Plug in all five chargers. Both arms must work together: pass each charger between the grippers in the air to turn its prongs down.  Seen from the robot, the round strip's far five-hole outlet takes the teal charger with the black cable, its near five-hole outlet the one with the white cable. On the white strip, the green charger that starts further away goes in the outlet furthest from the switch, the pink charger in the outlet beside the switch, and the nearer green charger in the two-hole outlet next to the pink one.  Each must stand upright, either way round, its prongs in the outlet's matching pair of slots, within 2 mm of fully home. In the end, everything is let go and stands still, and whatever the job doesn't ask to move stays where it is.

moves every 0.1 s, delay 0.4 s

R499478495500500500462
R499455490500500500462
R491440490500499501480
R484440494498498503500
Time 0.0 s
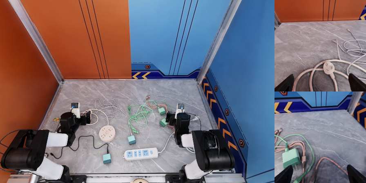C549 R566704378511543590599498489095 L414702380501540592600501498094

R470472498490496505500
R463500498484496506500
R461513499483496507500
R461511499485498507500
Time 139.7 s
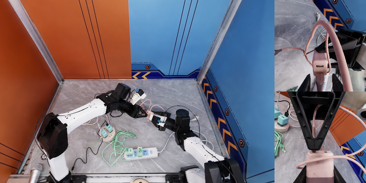C549 R521681359423527558535441573039 L514674357581558498541440431038

L499499500500500500484
R498498499 L501497497499501498492
R498498500 L501498497499501499492
R498498500 L501498497499501499492
R498498500 L500497497
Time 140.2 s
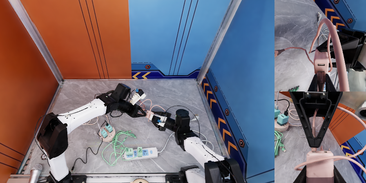C549 R522681359424528559535441573039 L514675357581559500543441431014

R499498500 L500497498
R499498500 L500497497
R499498500 L501498497
R498498500 L501498497
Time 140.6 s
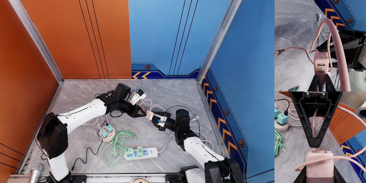C549 R522681359424528559535441573039 L514675357581559500543441431014

R499498500 L500497498
R499498500 L500498498
R499498500 L500498498
R499498500 L501497497
R499498500 L501498498
R500498500 L500498498
R499498500 L500498498
R500498500 L501498498
R500498500500499501518 L501498498
R500498500500500501518 L500498498
R500500500500500500513
R502507499496501499500 L499500505503498501490
R503508500496502498500 L499501505503498501490
R502508500496502498500 L499501505503498501490
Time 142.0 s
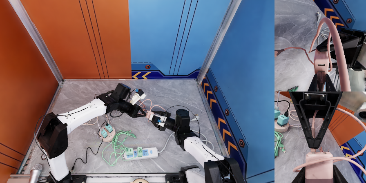C549 R521679360422524558535439572056 L514674356582557496540438432014

R514504491496502498500 L499501505503498501490
R526500482497502499500 L499501505503498501490
R526499481 L499501505503498501490
R526502487494500497500 L498503503502498502490
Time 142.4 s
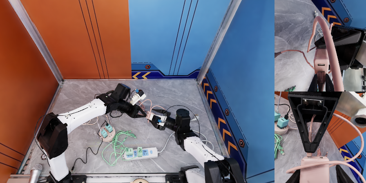C549 R521679359422524558535440572056 L514674355582557495539438432014

R527509496489500494500 L495507501500498504490
R530512509482501491500 L497504497503502508490
R528511517479500490500 L499498495508506510490
R519517513479498492500 L502493495509508509490
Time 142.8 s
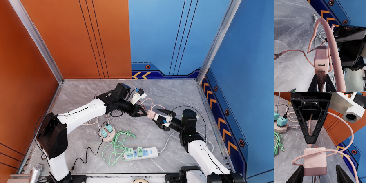C549 R529675357424524561537439570056 L515673357583556498539439431015

R521523508476497493500 L504491495511510510490
R525525506474497493500 L502497494511511513490
R521520503477497495500 L501503496509509513490
R523518500476496496500 L501507494509510515490
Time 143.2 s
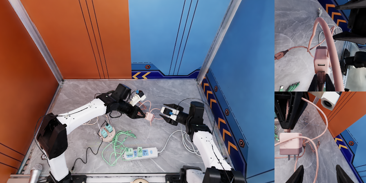C549 R539673366430538561536445575056 L513674354577563498543446428015

R527520495472495496500 L500508493510510517490
R522518493476496497500 L500507496508508513490
R524518488474495499500 L500505495509509514490
R524517480470493501500 L498505495510510516490
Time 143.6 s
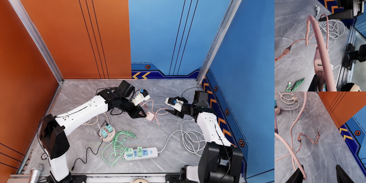C549 R547675372433552553532457584056 L513671352570572499541459419015

R531512481467491504500 L500503495512512519490
R534511477465491506500 L500503492513513520490
R516510468471491507500 L498505491513513521490
R499508465478492507500 L494507491512512522490
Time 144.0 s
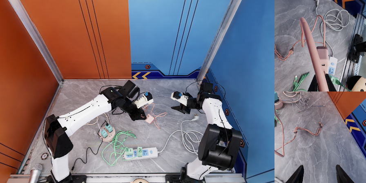C549 R557676377434563541529472591056 L513670350559581500538472412015

R489505465484494506500 L493508492512512523490
R488503473488496505500 L493507493513512523490
R491503479490497504500 L493517495510510523490
R492503481491498504500 L493527498508509523490
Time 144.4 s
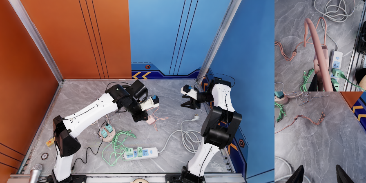C549 R569678378432568526526490596056 L515668346545589506528492404015

R492503483491498504500 L493541504502505521490
R494503486492499503500 L495550508499503518490
R495504490494499503500 L497554510496501515490
R497504493496500502500 L500553502494501514490
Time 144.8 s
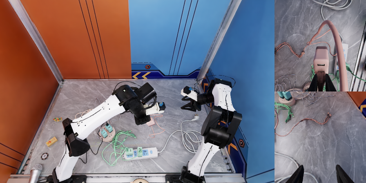C549 R568678375430568521524494597056 L515668343530595512516508402015

R498503497 L502555495493500515490
L501548492493500513490
L500533479494499511490
L501517465495499509490
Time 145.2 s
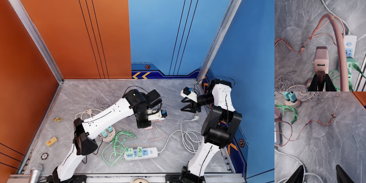C549 R567678372428568517523500597056 L514681344516598510511508401015

L500511458495498508490
L498507467496497506490
L495501473497496505490
L494494478498496503490
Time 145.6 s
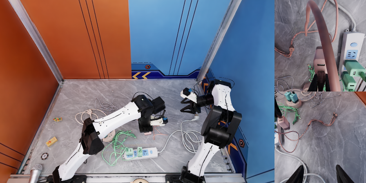C549 R566678371428567516523501597056 L515692340506600505509504400014

L494489480499495502490
L494490481498496502490
L495492481498497502490
L493495483498497503490
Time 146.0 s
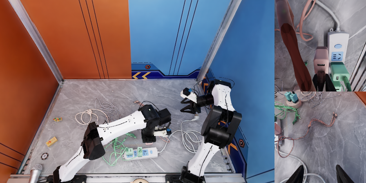C549 R566678371428567516523501597056 L517696330500600502507502400014

L492496485498497503490
L493495486498497503490
L494494486498497502490
L494494486498497502490
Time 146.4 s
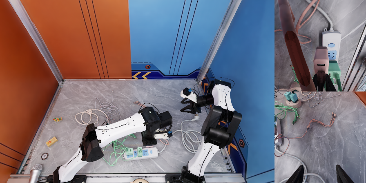C549 R567678371428567516523501597056 L517694325500600501508501400014

L494494489498497502490
L494494492498497502490
L494495494498497502490
L494495495499498502490
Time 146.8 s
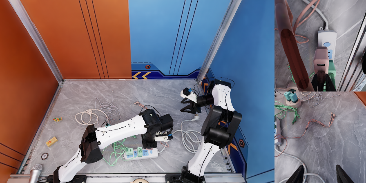C549 R567679372428568516523501597056 L517694322499600501509501400014

L494495495499498501490
L494495496
L495496496
L496497497
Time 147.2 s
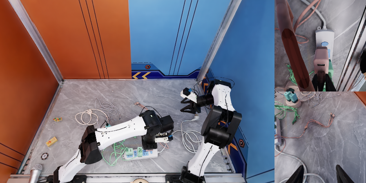C549 R567679372428568516523501597056 L517694322499600501509501400014

L498500497
L499501498
hold
hold
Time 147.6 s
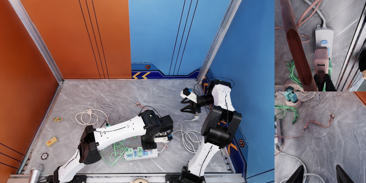C549 R567679372428568516523501597056 L516692321499600501511501401014

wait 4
L498502500500500501490
L497504500501501502490
L496506500502501503490
L496505501503502503490
L496504502504502503490
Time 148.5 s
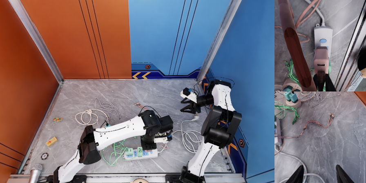C549 R567679372428568516523501597056 L515693320498600500511500401014

L496504504504502502490
L497502505504502501490
L499500506504501500490
L501498506504501500490
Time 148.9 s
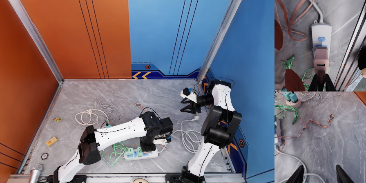C549 R567679372428568516523501597056 L514695319494600499510499401014

L501498506504501500490
L501499505503501500490
L501499505503501500490
L501499505503501500490
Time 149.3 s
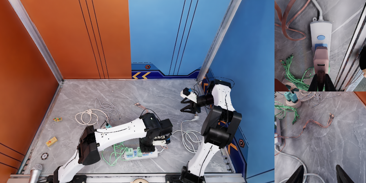C549 R567679372428568516523501597056 L513696319493600500510500400014

L501499504
L501499503
L501499502
hold
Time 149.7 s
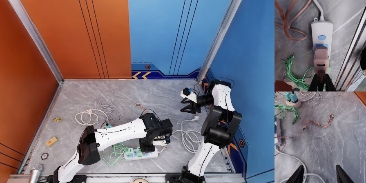C549 R567678372428567516523501597056 L513696319493600501510502400014

hold
hold
hold
hold
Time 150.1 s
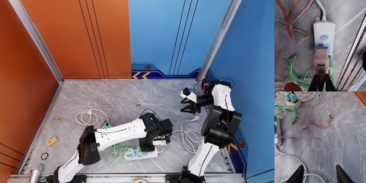C549 R567678372428567516523501597056 L513696320493600503509503400014

hold
hold
hold
L499501499
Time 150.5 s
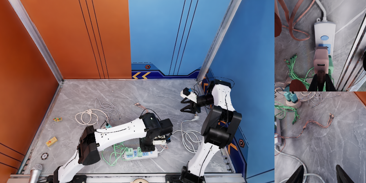C549 R567678372428567516523501597056 L513695320493600503509504400014

L499502499
L499504499
L499505500
L499506500
L499507500
L499509499
L499509500
L499508500
L499507500
L499506500
L500504500
L500502500
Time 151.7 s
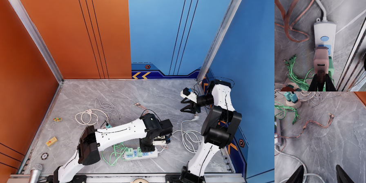C549 R567678372428567516523501597056 L513697320493600503509504400014

L500502500
hold
hold
hold
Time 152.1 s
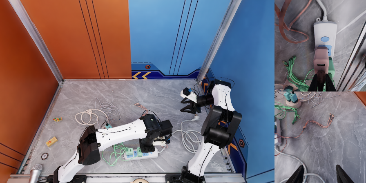C549 R567678372428567516523501597056 L513698320492600503508504400014

hold
hold
L500505500
L500509500
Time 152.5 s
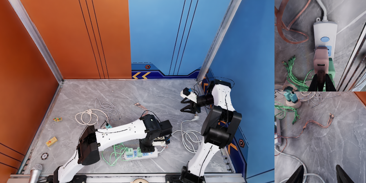C549 R567678372428567516523501597056 L513699320492600503508504400014

L500511500
L501510500
L501513500
L501516500
L501519500
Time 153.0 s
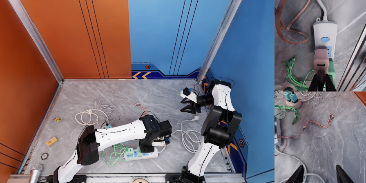C549 R567678372428567516523501597056 L512699320494600504509504400014

L501521500
L501522500
L500522499499500503490
L500521499498500503490
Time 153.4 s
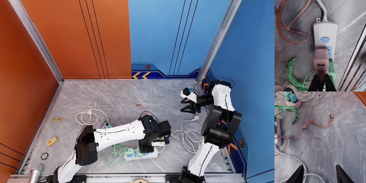C549 R567678372428567516523501597056 L512699320495600504509505400014

L500521500498500503490
L500521500498500504490
L501521499498500504490
L501521499498500504490
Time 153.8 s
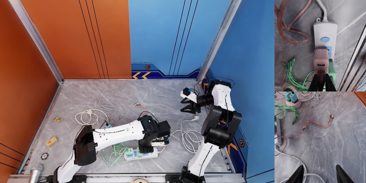C549 R567678372428567516523501597056 L512699320496600505509505400014

L501521499498500504490
L500520500498500504490
L500520499498500504490
L500520500498500504490
L500520499498500504490
L500520499498500504490
L501520499498500504490
L500520499498500504490
L500520500498500504490
L500500500500500500490
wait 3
L500501500500500500514
L500501500500500500508
L500501500500500500505
L497500499
L497498499
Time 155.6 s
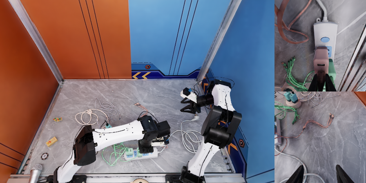C549 R567678372428567516523501597056 L513700320497600505509505401020

L498498499
L498498499
L498497499499500503500
L498496499499500505500
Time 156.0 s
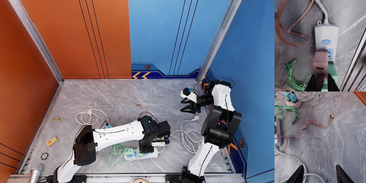C549 R567678372428567516523501597056 L513700321497600505509505401022

L500495500499500506500
L501496500499500507500
L499498499500500505500
L498499499500500504500
L497500499
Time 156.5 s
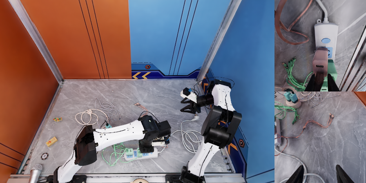C549 R567678372428567516523501597056 L513699321495600504509505400022

hold
hold
hold
hold
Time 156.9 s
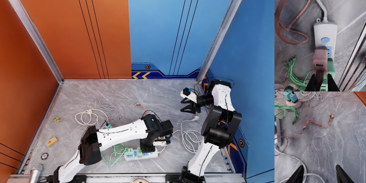C549 R567678372428567516523501597056 L513698320491600503508504400022

hold
hold
hold
hold
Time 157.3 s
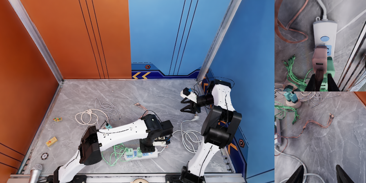C549 R567678372428567516523501597056 L513698320490599503508504400022

L500500501501499500484
L500500500501499500484
L500500500500499500492
L500500500500500500492
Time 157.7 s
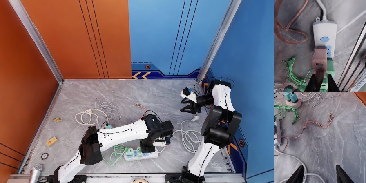C549 R567678372428567516523501597056 L513699320490599503508504400022

L500500500500500500492
hold
hold
hold
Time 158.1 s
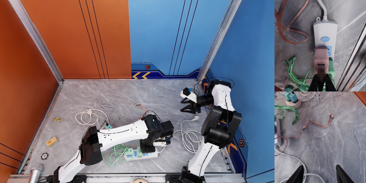C549 R567678372428567516523501597056 L513699320490599504508505400014

hold
L501501500
hold
L501503500501500501490
L501505500
L501509500
L501511500
L501513500
L501516501
L501518500
L501520500
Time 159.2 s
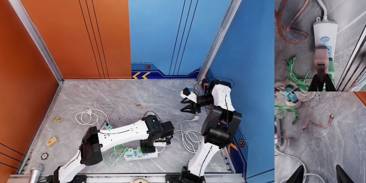C549 R567678372428567516523501597056 L513699320489599504508505400014

L500519501
L501515501
L500515500
L500515500
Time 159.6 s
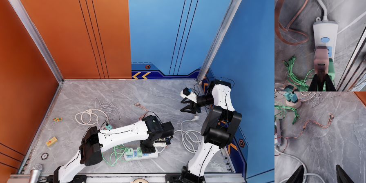C549 R567678372428567516523501597056 L513700320489599505508506400014

L500515500
L501515500
L500515500
L501515500
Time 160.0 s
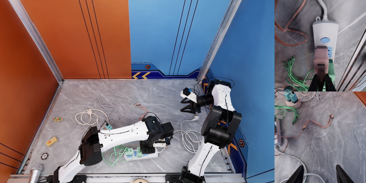C549 R567678372428567516523501597056 L513700320489599505508506400014

L501515501
L501515501
L500515500
L501515500
L501515500
L500515500
L501512501500500501520
L501509500500500501520
L501505500501500501516
L499498500
L499486500501500499500
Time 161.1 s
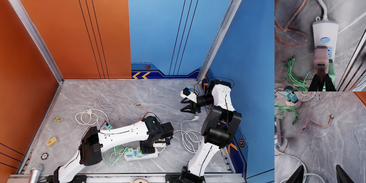C549 R567678372428567516523501597056 L513700320490599505508506400017

L499477500501500497500
L501463500503500493500
L503451500504499490500
L506437504506499484500
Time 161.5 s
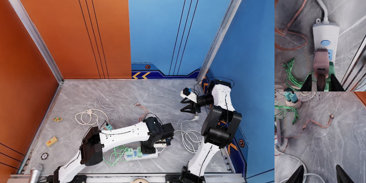C549 R567678372428567516523501597056 L514701320490599506508506401033

L509425508509500480500
L507428524511500478500
L506437539512500479500
L503455541510500484500
